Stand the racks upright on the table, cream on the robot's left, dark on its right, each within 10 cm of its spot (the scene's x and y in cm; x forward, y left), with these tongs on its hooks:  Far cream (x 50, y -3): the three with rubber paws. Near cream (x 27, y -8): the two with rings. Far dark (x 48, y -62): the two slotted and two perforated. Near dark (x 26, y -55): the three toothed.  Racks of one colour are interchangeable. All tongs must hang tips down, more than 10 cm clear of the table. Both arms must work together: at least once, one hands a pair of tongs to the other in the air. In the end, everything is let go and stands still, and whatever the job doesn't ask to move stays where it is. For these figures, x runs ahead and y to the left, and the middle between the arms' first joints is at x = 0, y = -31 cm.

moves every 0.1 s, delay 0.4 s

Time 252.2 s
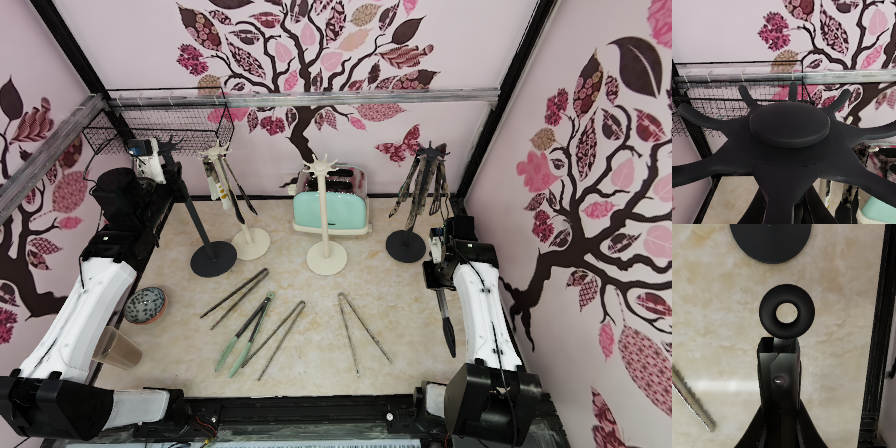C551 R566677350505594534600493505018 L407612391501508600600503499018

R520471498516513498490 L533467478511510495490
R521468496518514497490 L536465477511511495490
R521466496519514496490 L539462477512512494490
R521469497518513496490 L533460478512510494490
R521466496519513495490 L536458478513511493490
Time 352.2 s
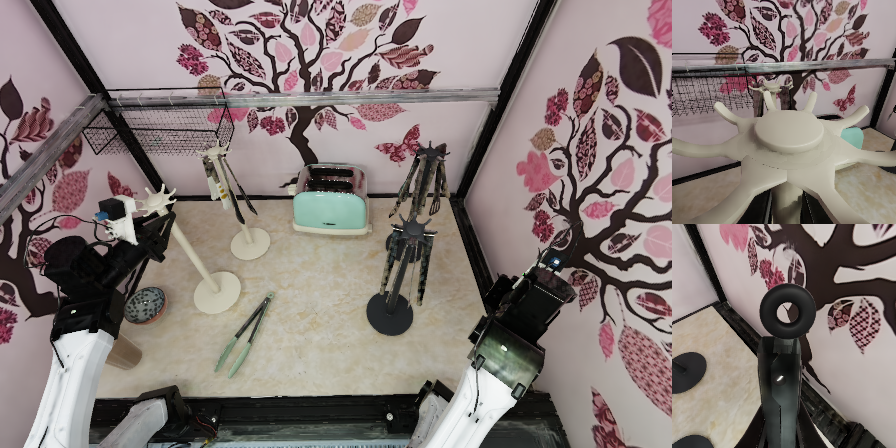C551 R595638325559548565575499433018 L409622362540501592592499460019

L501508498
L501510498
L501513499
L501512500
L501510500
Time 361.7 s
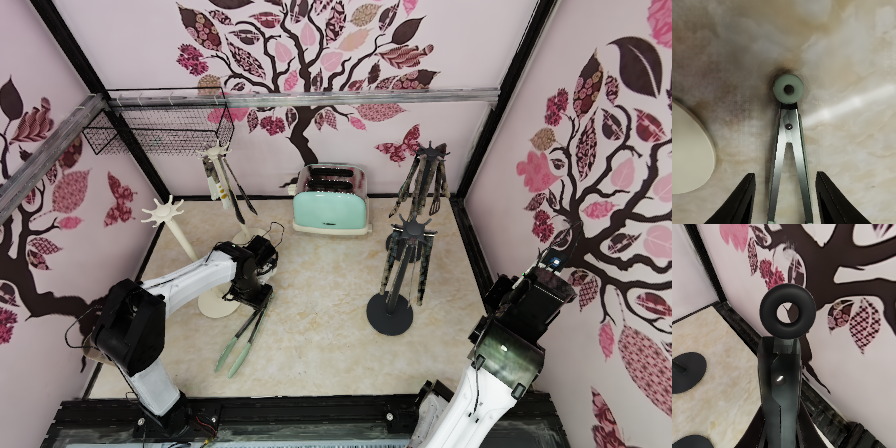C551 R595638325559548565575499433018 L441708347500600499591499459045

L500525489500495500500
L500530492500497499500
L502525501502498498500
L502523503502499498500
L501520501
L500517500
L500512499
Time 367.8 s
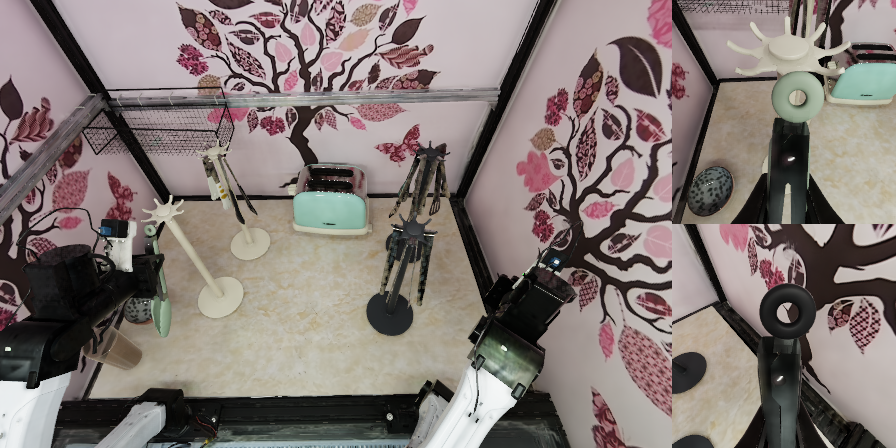C551 R595638325559548565575499433018 L406630339507549587600499493024

hold
L501503500
L501503500
L500502500
L500502500
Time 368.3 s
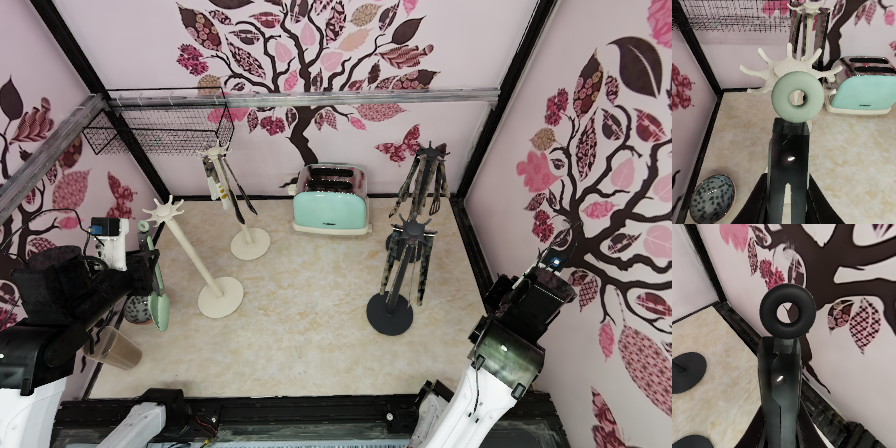C551 R595638325559548565575499433018 L406626339506544589600499493024

hold
L500502499
L500502498
L500502499
L500501499
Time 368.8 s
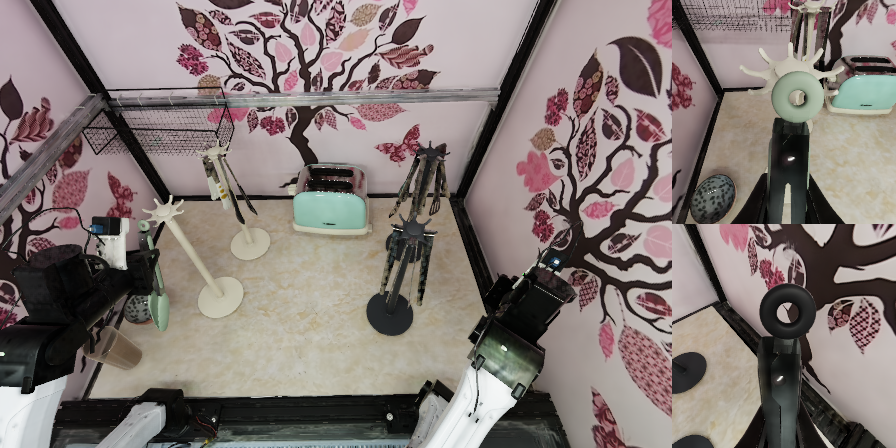C551 R595638325559548565575499433018 L406626339506545589600500494024

L501501499
hold
hold
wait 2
L500503501
L500506502
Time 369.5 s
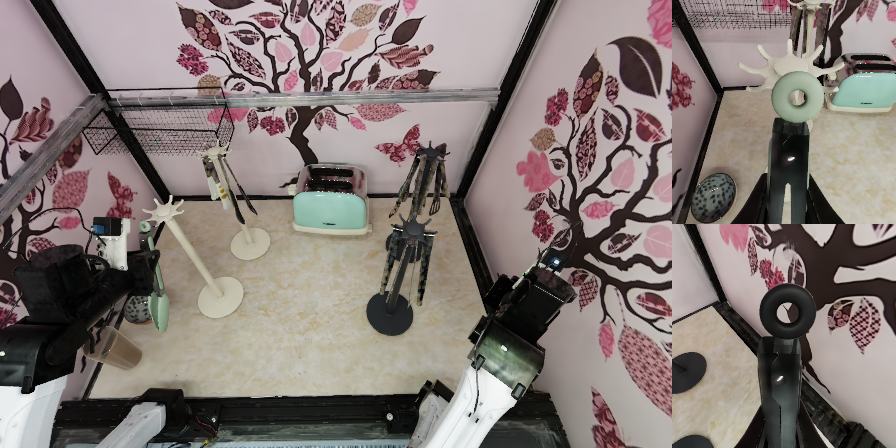C551 R595638325559548565575499433018 L406627339506545589600500493024

L500508504501499499490
L501511505
L501512507501498499490
L500510507
L499506506502497499490
L498502505502497499490
L499501504502498499490
L499501504501498498490
L499501504
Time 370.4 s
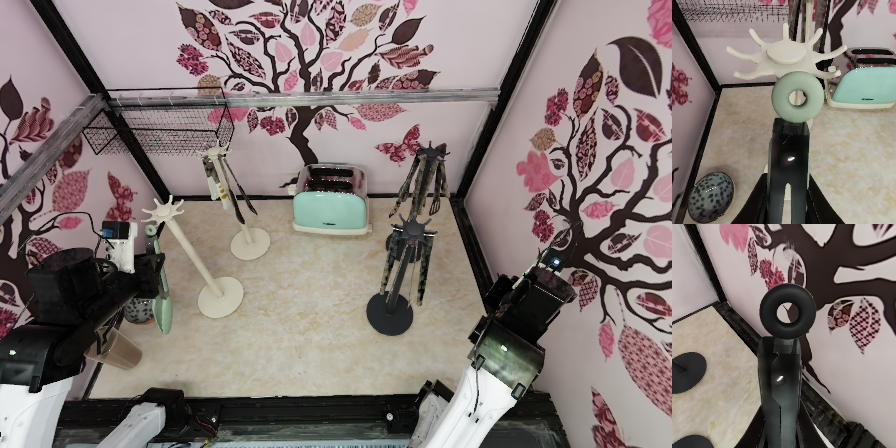C551 R595638325559548565575499433018 L406631340506546588600501493024

L499502504
L499502503
L500502503
hold
hold
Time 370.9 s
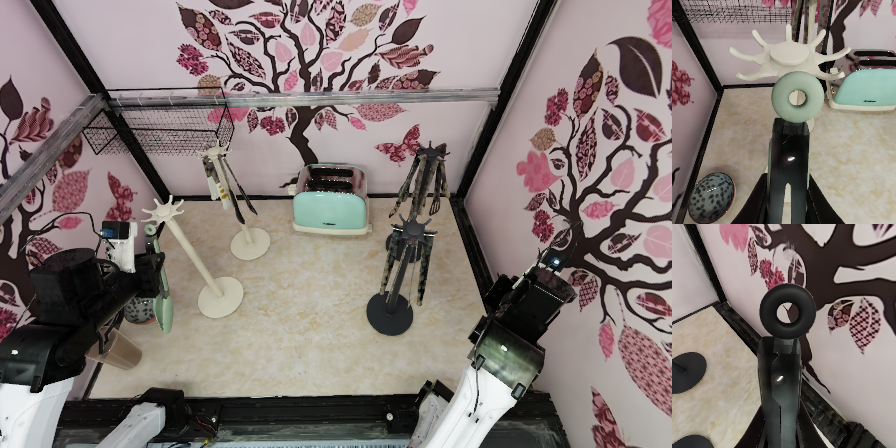C551 R595638325559548565575499433018 L406630340505546589600501494024

hold
hold
hold
L499501501500501501490
L497501501500503501490
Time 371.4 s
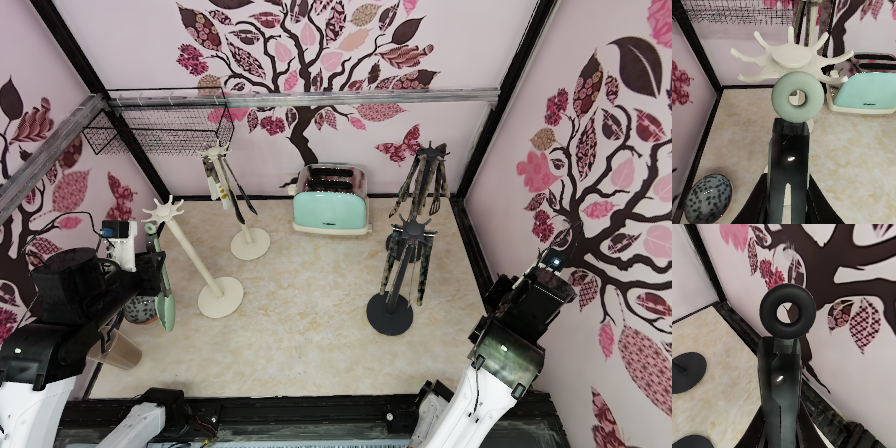C551 R595638325559548565575499433018 L406631341505545589600499495024

L498501501500503501490
L500500500500503501490
L504499500500504501490
L504499500500504500490
L503499500500503501490
L502499500
L501498499
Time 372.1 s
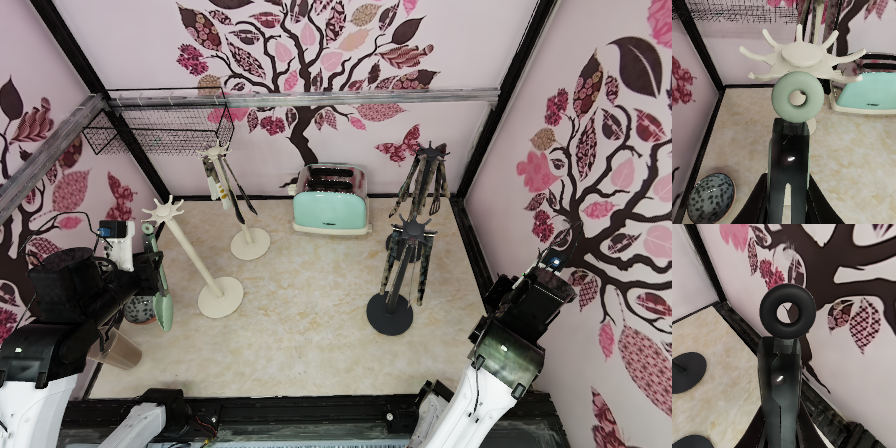C551 R595638325559548565575499433018 L405631341504545589600499496024

hold
hold
hold
hold
hold
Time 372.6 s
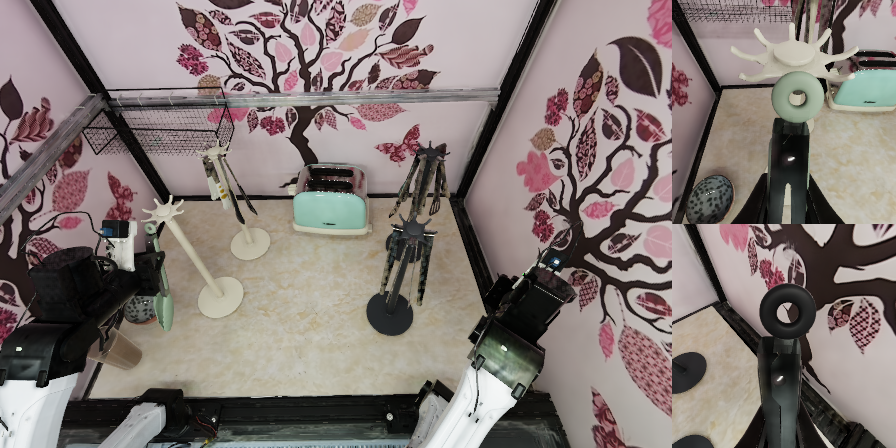C551 R595638325559548565575499433018 L405631341506545589600500493024

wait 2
L500500502
L500501504
L500503506
L499503508
L499504510
L500506510
L500508511
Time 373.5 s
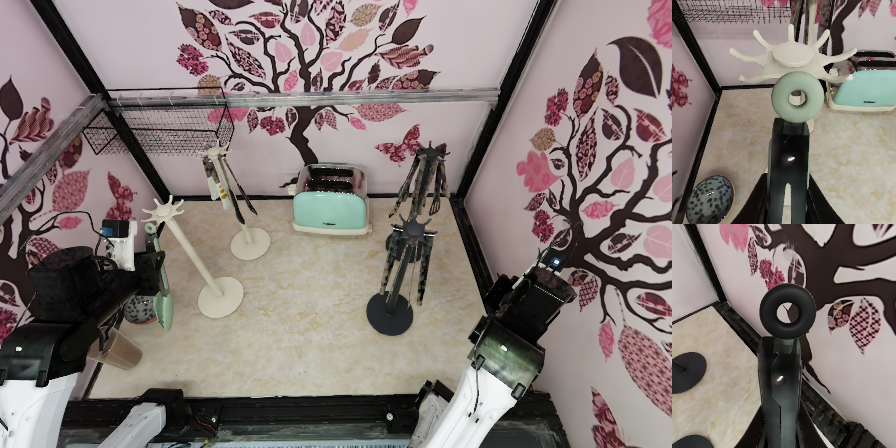C551 R595638325559548565575499433018 L406631342506545589600500493024

L500509509
L500510507
L499510506
L499510505
L499510504
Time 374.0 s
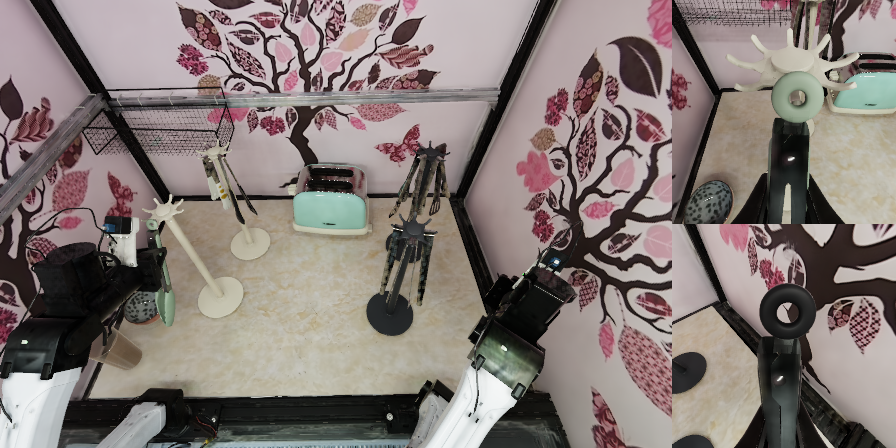C551 R595638325559548565575499433018 L406631344506544589600500493024

L499510504
L499510503
L499509502
L500502500
L500497498
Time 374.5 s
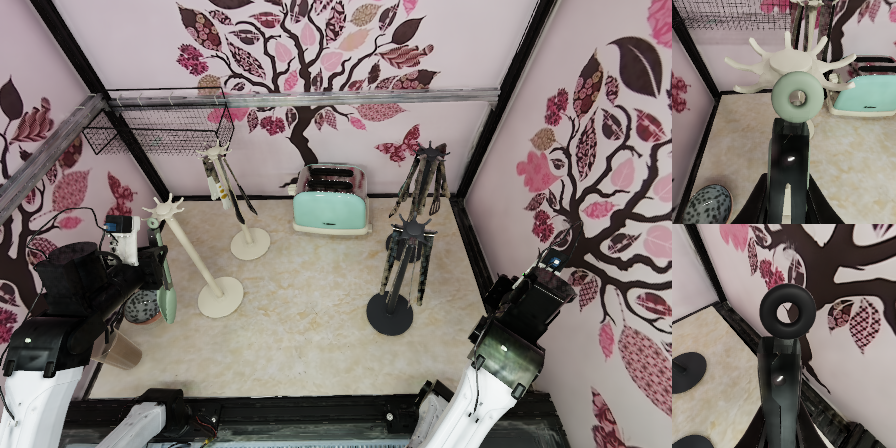C551 R595638325558548565575499433018 L406631345506543590600500493024

L499498497
L500498498
hold
hold
R493490510501494498490 L500500503507500499490
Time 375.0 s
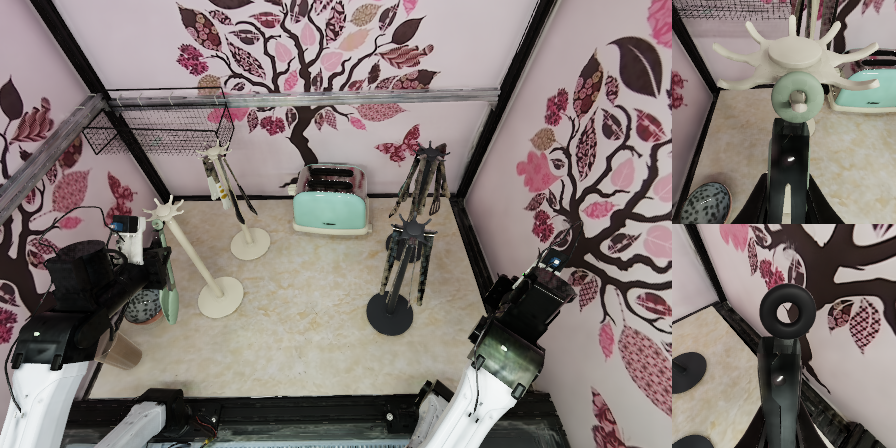C551 R595638325558548565575499433018 L406634346506546589600500493024

R487480520501488495490 L500501507514499499490
R486477521502487494490 L500501508515499499490
R484472524503484492490 L500500509515500499490
R482469524503483492490 L500497511515500499490
R482470523504484492490 L500497511514500499490
R479467525505483491490 L501497509514500499490
R477469525505482491490 L501497509515500499490
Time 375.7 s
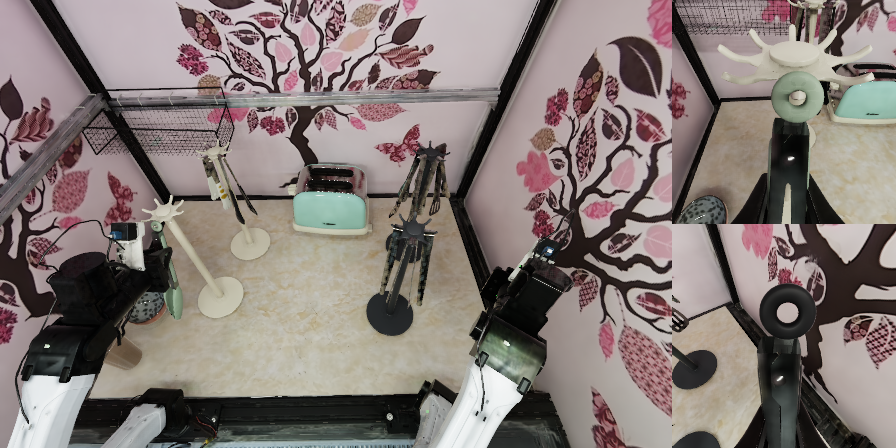C551 R592635330553547570581497441018 L406635347506535593600500493024

R478470523505484492490 L500496508514500499490
R477467524506484491490 L500496508515500499490
R474467524506483491490 L500496509515500499490
R476468522506484491490 L501496507514500499490
R475468522506484491490 L499496505510505499490
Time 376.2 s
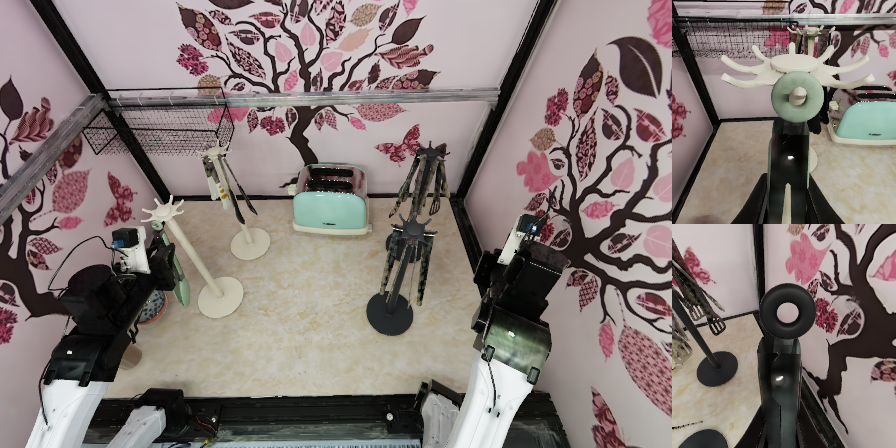C551 R586627337542542580590492457018 L406635350506520598600500493024

R472468523507483491490 L498496503506511499490
R472470521507484492490 L498497501503514499490
R470470522507483492490 L502497501502518500490
R468470523507483492490 L508499501502521500490
R468471522507483492490 L509499501502521500490
